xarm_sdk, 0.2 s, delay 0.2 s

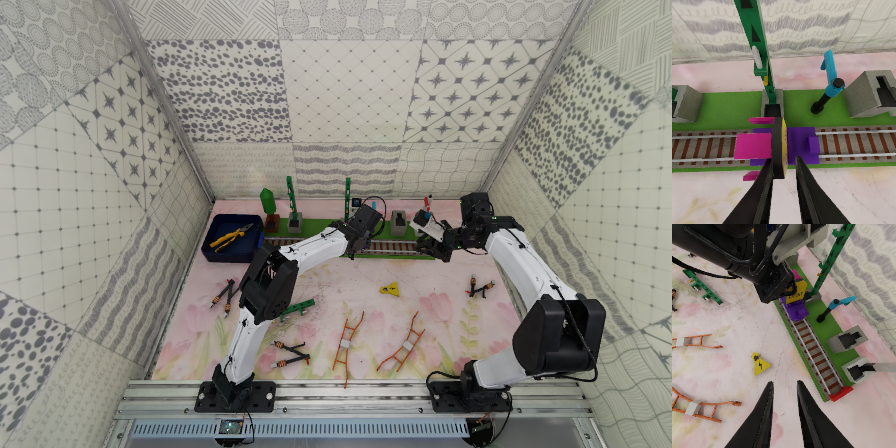R 348 -199 209, 35 60 -72, 90 -43 8, 26. L 463 -17 124, 71 -3 -70, -6 -100 -1, 23. Camera -135 44 878, 64 0 -76, 0 -100 0
right.set_servo_cartesian([347.6, -199.1, 209.5, 173.7, -43.4, 69.0])
right.set_gripper_position(237)
left.set_servo_cartesian([462.5, -17.1, 124.2, -178.9, -45.3, -4.1])
left.set_gripper_position(217)

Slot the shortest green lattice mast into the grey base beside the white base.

right.set_servo_cartesian([347.6, -199.1, 209.5, 173.6, -43.5, 69.0])
left.set_servo_cartesian([441.0, -10.9, 141.0, -178.3, -44.7, -4.6])
left.set_gripper_position(242)
